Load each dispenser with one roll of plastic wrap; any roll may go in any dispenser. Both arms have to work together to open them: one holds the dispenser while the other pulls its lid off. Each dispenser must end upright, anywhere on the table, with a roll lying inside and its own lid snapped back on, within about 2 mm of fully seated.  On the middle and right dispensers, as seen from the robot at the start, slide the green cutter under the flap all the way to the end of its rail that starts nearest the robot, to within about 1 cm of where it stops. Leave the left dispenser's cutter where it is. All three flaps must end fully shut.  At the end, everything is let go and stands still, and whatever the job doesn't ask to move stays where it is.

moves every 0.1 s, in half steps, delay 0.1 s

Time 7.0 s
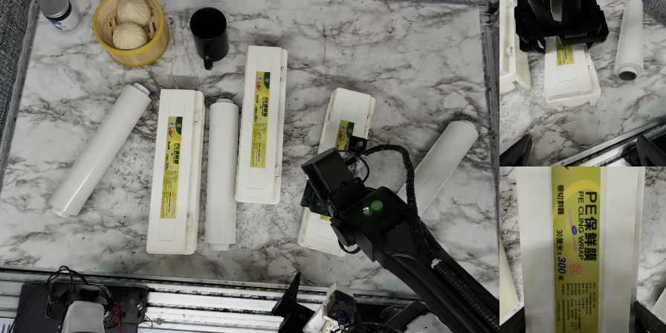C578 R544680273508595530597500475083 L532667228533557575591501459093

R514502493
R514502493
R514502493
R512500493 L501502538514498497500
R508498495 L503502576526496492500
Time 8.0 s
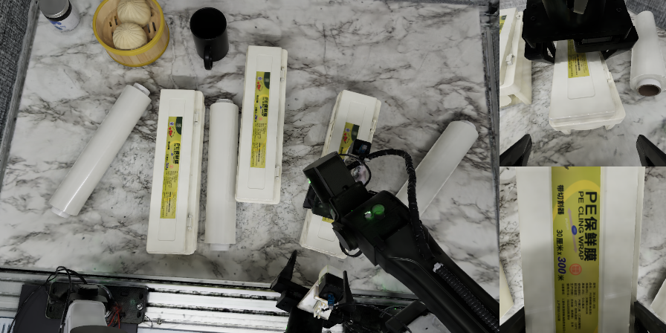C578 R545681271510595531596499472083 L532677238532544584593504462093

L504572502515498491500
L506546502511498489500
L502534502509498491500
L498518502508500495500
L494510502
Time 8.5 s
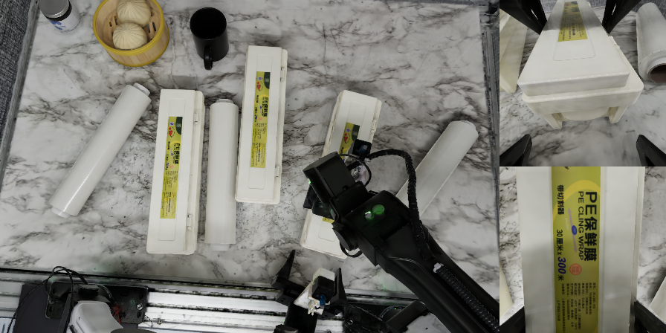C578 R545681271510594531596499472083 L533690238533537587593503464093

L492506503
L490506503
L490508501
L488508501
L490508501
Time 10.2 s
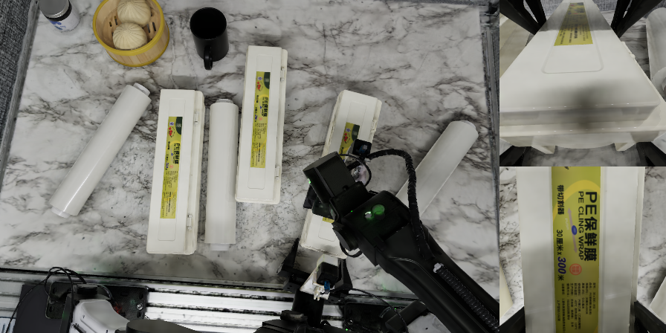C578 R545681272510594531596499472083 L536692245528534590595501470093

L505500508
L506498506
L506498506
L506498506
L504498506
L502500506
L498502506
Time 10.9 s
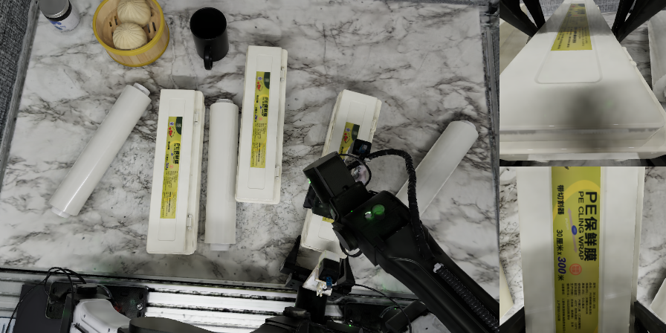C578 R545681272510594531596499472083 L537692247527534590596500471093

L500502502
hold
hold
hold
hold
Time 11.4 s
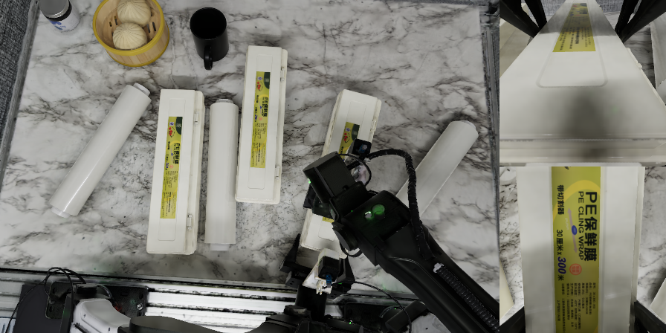C578 R545681272510594532596499472083 L537692247527534590596500472093

L502502498500502500475
L502502498500502500475
L502502498500500500485
L502502498500500500485
R498490506504500502490 L498516496496502504485
R495480512506500504490 L494528494495504510490
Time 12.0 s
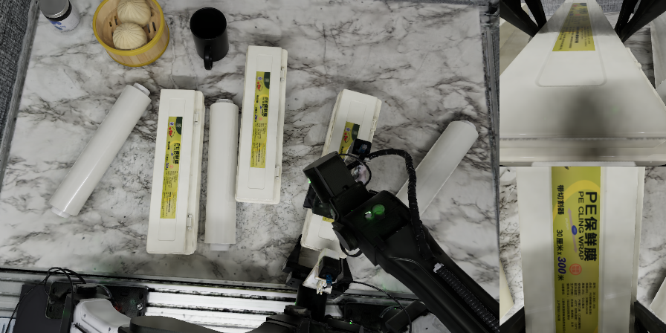C578 R545681272510594532596499473083 L537692247527534590596500472084

R493470519510500503490 L491540493491506515490
R492460525514500505490 L489552491489508519490
R492462525514502505490 L487552491489508517490
R492466523512502505490 L487552489489508519490
R499468510504502504490 L487554489487508517490
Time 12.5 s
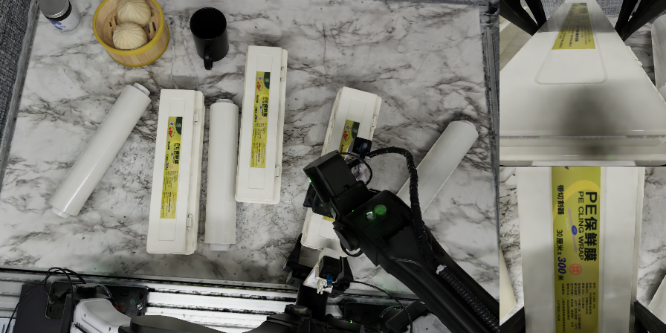C578 R545679272510594533596499473083 L537691248526532591596500473084

R504466500496502500490 L487556489487508519490
R504470500 L491530493493506511490
R504480500 L500500496498502500490
R504492502 L502494496496502498514
R506504496 L500494496496502498511
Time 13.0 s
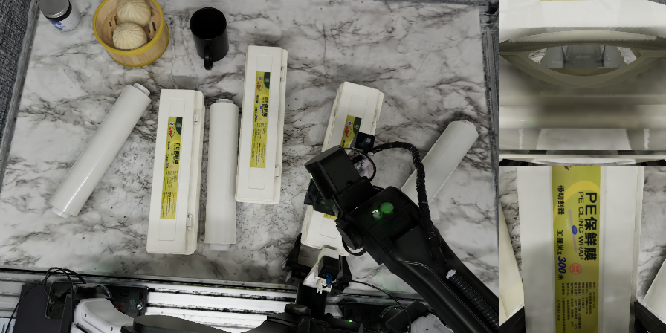C578 R544674273509594533596500473083 L537692248525532591596501473084

R507502491494502498490 L494492474496508500509
R507492491494502498490 L487484457500512502500
R507492491494502498490 L482472441502514500500
R507498489494502498490 L487454435502516494500
R509506487492502499490 L493452456502512494500
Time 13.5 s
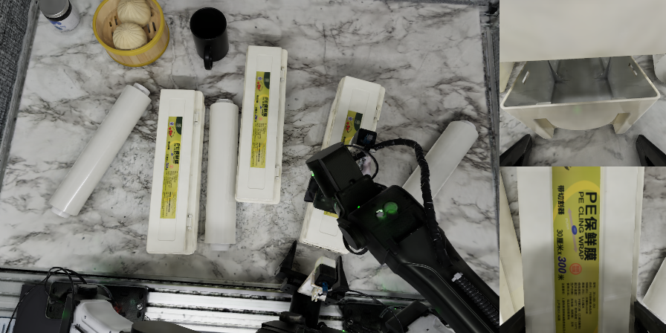C578 R544671274508593535596501473083 L535695242530536588594504467093

R509508485492502497490 L497456480502506494500
R509508487492500499490 L502458498501500492500
R507508487494500498490 L502458504501498490500
R505508490494500498490 L502458504503498490500
R503506490 L502458504503498490500
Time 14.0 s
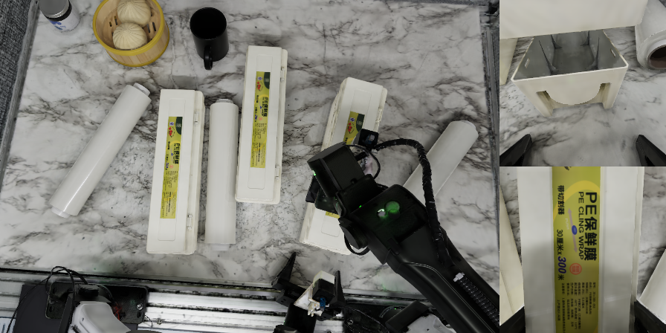C578 R545671274509594534596500473083 L534695237534537587592505462093

R501506492 L502462504503498492500
R500506494 L502472504504498494500
R498504496 L498486504
R498504498 L496496504
R498504498 L498498504
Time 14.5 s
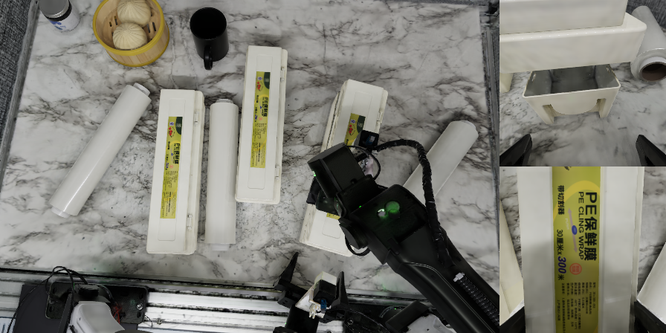C578 R545671273510594532596499473083 L535690237535535587592502462093

R498504498
R500504498
R500504498
hold
hold
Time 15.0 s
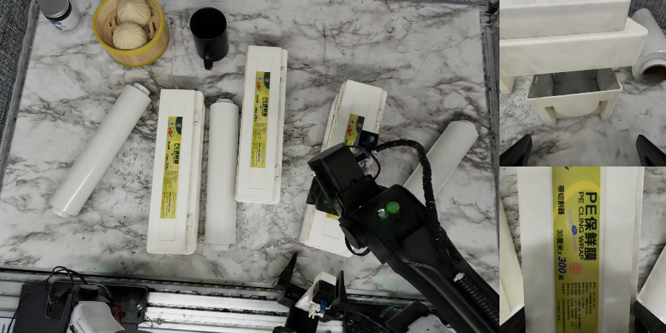C578 R545672273509594532596500473083 L534690237535534587593502462093

hold
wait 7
R510460499
R522420498
R570420493 L498448494478492506500
R610434490 L495392488457486513500
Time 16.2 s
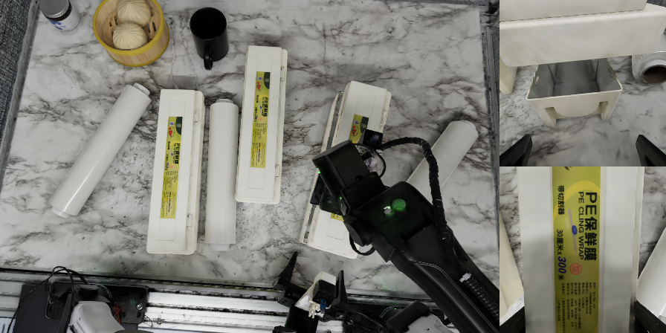C578 R547670272511595530596498473083 L534690237535534587593502462093

R645470476 L481356491443482516500
R648496466496492496490 L450348499439482522500
R640506468494486496490 L382414528454492533500
R633504477498480498490 L339480547469500542500
R613500486500478500490 L314520563481508543493
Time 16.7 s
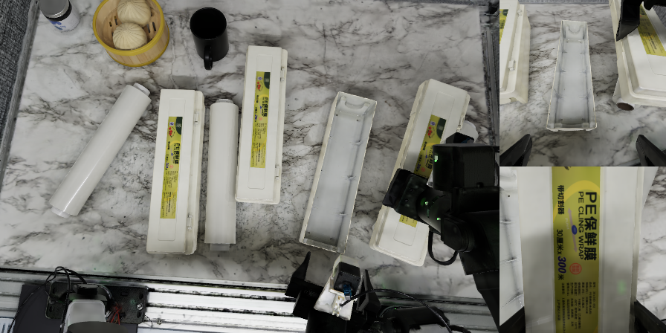C578 R576662269512594531593500464083 L537661238530555578595490470093

R594498494502476500490 L328516566488514533493
R562494504506474502490 L348500567491518521492
R543494511506474502490 L364490567493520513500
R517494517506478502490 L374492569493522509500
R504492522508482501490 L376500569495522508500
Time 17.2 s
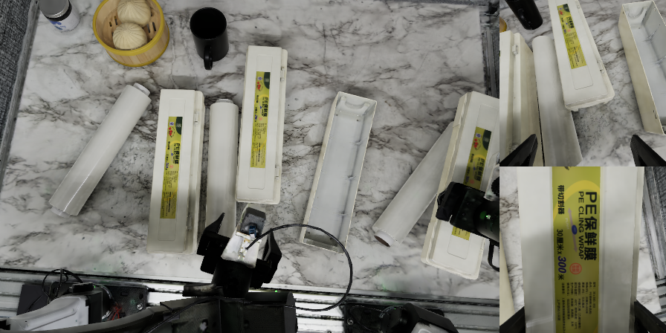C578 R598663264512595529594498467083 L495661257517565574595509470083

R496488522508488501490 L378508567495524510500
R496488522510492501490 L382512564495526510500
R495488520508494501490 L386514564495528508500
R495488520508496503490 L390516564494530506500
R497488518508496501490 L396516565496534506500
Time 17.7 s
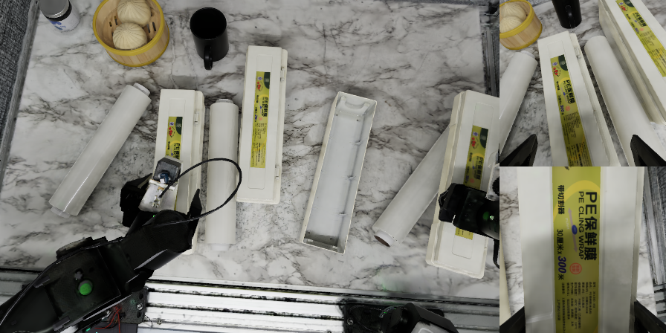C578 R599663265510595530596499472083 L462661275513568573595513471083

R499488514506498502490 L402516567496538504500
R501488510 L410514568498542502500
R500492506 L415510572502544500500
L419506576504546498500
L419498582508546497500
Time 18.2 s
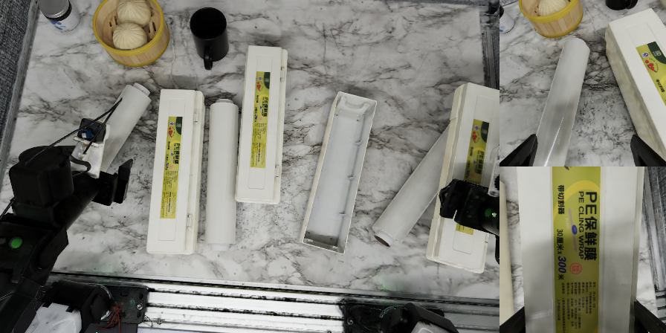C578 R598662267509594533596501473083 L432666288508573568595515472083

L455494573516544495500
L488500559522540494500
L517506539522534494500
L520510529518526495500
L517506519514518493500
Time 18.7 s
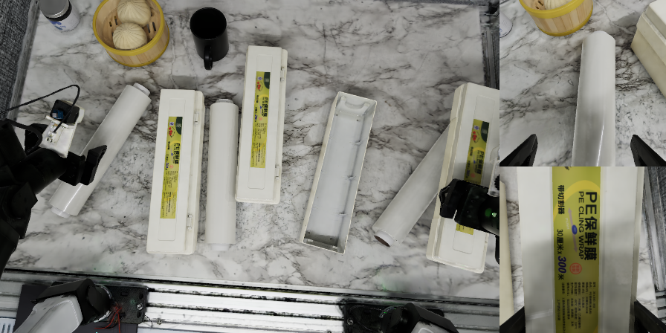C578 R598662267509594533596501473083 L417672298517574565590515459083

L519500515512514493500
L519494511510512493500
L519494509507510491500
L518498505505510492500
L518498505505510492500
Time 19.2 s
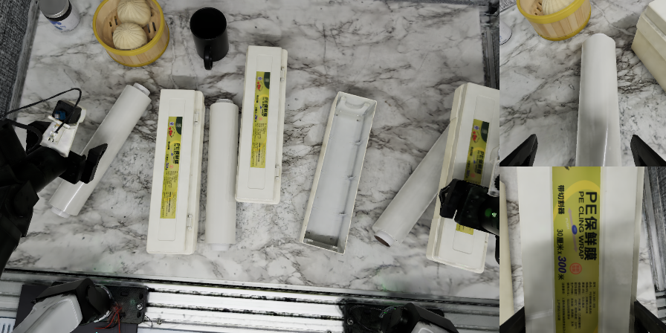C578 R598662267509594533596501473083 L417673300519572566588517456083

L516500503503508492500
L512500501502506494500
L506498502
hold
hold
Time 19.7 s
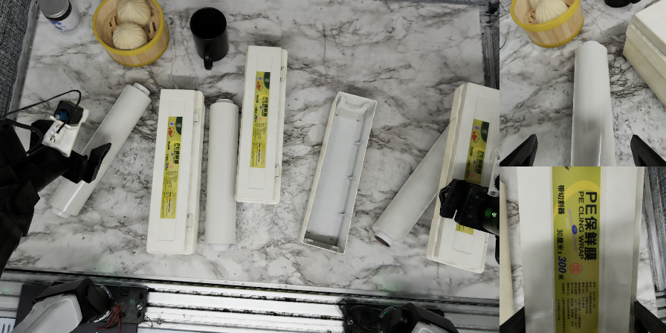C578 R598662267509594533596501473083 L419673300524570567587514453083

hold
hold
L500518500494498500493
L500536498486498497494
L500558498478498496500
L500570496474498496500
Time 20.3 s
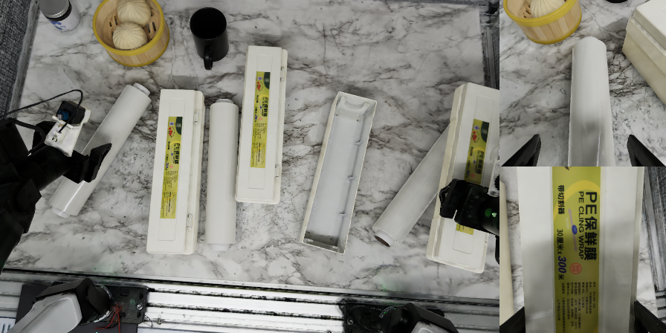C578 R598662267509594533596501473083 L419676300526573564587511452077

L500562498476500496500
L498550502480498497500
L496534506486498499500
L497524510490498499500
L495512512
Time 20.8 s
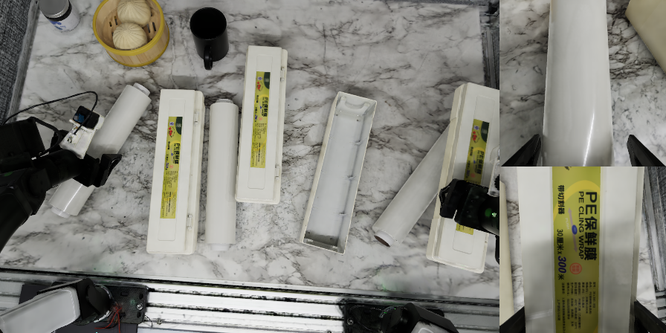C578 R598662267509594533596501473083 L420690298529582550587499451077

L495506512496498500500
L495498512498498502469
L495492512500498502469
L499462508500500500484
L499432508500500502484
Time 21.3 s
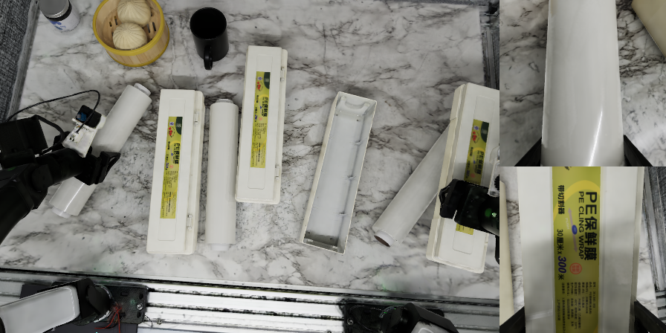C578 R598662267509594533596501473083 L419692298529583548587497451062

L499382508500500502484
L497338510
L499312518512500501490
L501312518516500501490
L504350506510500499490
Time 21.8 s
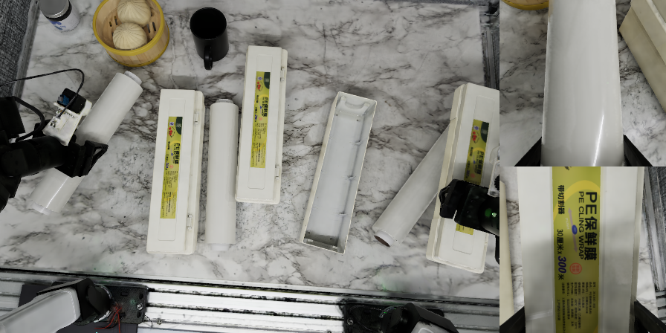C578 R598662267509594533596501473083 L418674299528585545588497452062

L510384493
L509422491
L510442495506502500490
L508450503512502499490
L505448512514502501490
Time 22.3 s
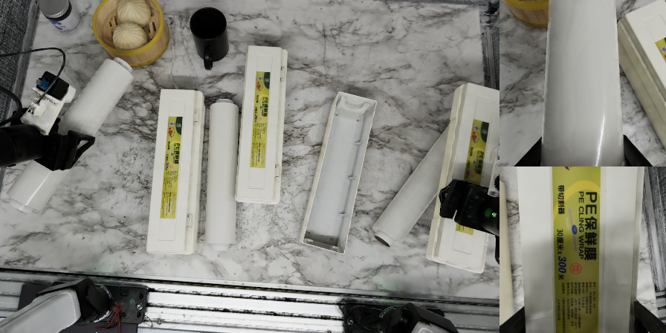C578 R598662267509594533596501473083 L418663298528586543588495452062

L503446518518502501490
L503446518518502501490
L503448520518502501490
L505460514516502501490
L505476508510500499490
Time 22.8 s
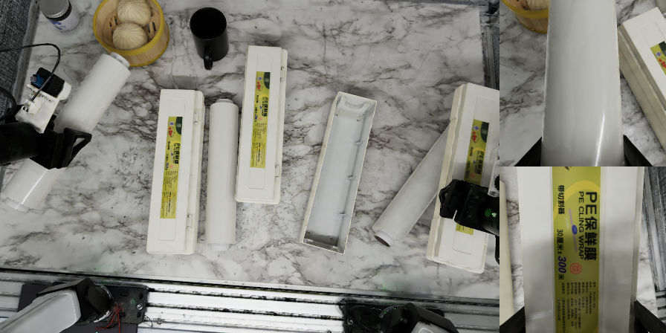C578 R598662267509594533596501473083 L418658299528585546588497452062

L504494504
L504502506
L502504506
L502504504
L502504504
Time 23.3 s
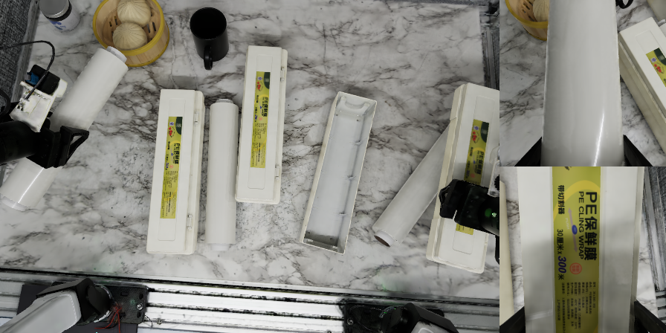C578 R598662267509594533596501473083 L418656299528583548588498452062

L500504504
L500504502
L500506502
L500506500
L500506500
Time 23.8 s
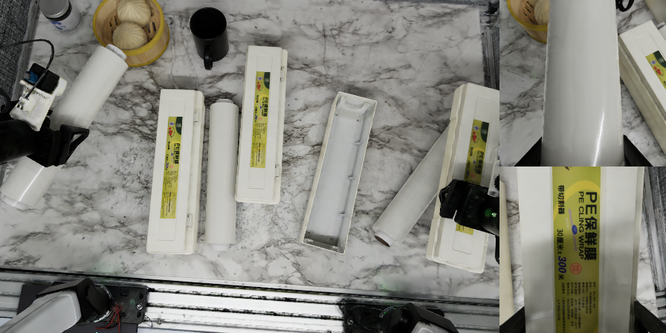C578 R598662267509594533596501473083 L418655300528583549588499452062

L558506494498498498490
L617506488500496496490
L661506479502492496490
L661496477504482496490
L640488490508468499490
